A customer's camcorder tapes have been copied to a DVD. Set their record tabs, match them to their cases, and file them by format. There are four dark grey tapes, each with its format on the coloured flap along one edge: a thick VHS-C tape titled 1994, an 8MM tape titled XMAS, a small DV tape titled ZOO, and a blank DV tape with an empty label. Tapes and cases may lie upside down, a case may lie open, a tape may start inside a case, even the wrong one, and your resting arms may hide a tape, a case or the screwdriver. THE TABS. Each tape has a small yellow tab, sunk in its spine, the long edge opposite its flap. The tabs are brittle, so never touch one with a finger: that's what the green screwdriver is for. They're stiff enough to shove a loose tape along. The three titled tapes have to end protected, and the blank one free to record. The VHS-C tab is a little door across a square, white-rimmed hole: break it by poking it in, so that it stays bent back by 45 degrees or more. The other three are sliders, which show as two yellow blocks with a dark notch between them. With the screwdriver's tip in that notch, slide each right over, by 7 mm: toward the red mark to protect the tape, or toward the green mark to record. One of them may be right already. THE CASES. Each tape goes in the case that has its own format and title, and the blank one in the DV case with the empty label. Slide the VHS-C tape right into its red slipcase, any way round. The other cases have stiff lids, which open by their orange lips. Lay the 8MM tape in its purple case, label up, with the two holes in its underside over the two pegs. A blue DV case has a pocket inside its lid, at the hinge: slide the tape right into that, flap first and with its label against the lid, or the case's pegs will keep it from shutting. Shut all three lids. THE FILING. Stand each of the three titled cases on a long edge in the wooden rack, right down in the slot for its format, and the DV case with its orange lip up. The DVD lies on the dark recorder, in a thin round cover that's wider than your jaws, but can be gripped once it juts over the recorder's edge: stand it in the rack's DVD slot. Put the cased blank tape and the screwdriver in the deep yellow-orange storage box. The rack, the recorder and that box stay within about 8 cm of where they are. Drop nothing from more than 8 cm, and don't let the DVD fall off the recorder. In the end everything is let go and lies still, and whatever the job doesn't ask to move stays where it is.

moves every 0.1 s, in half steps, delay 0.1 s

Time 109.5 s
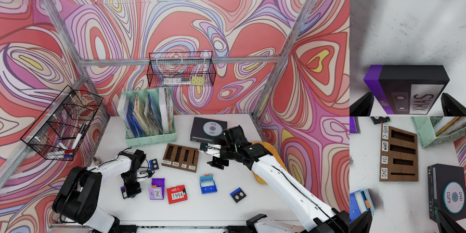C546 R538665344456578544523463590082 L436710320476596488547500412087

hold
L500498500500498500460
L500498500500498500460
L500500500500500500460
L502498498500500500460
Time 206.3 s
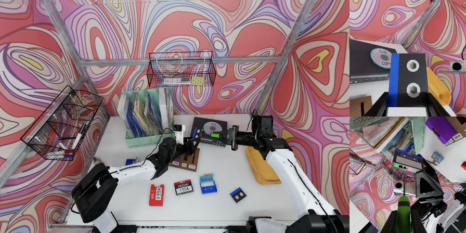C546 R541637352414532540491567427016 L524656360576516563560444443047

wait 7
R494502503
R488504503
R484504505
R485508509
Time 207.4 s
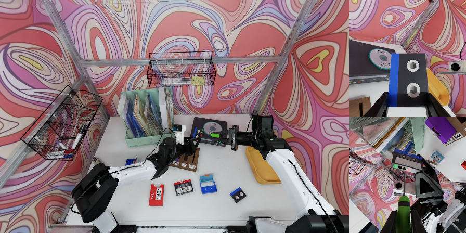C546 R541637352414531540490567427016 L525656360576515563559444442047

R483510512500500500490
R485514511
R487516513
R491516511
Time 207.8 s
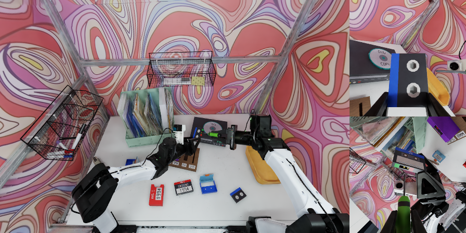C546 R539637352413530540490568427016 L525656360576515563559444442047

R493514509
R495512506
R494512505
R494512505
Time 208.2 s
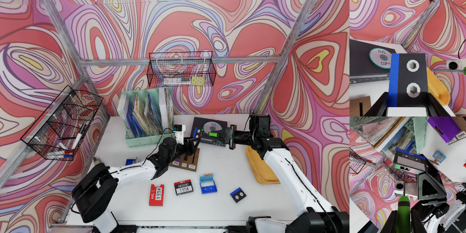C546 R539637353413530540490568427016 L525656360576516563559444443047

R494512505
R494510505
R496506504
hold
